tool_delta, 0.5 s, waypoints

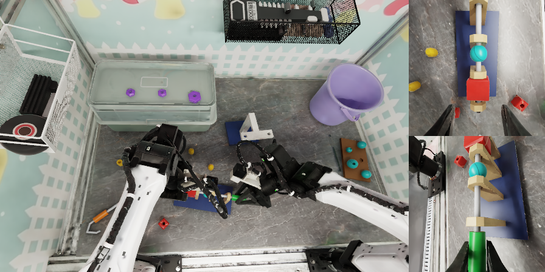R 157 664 76, -70 65 -29, 13 51 85, 19. L -17 619 103, 32 95 -7, -15 -2 -99, 52. Camera 750, 6 91 40, 100 -7 0

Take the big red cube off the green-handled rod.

R500500500500500500481 L500501531496501497499
